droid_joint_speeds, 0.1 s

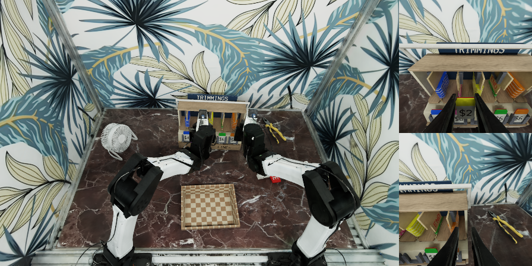R joints 26 102 58 30 29 9, 492 -156 189, 97 -6 -22, -7 -100 -2, 19. L joints -40 116 74 29 -36 -8, 496 23 178, 97 -6 -21, -6 -100 2, 31. Camera -115 58 879, 62 -2 -78, -1 -100 2

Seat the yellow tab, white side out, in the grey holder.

[0.01, 0.00, 0.00, 0.01, 0.01, 0.00, 0.78, -0.04, 0.14, 0.14, 0.04, 0.02, -0.01, 0.73]
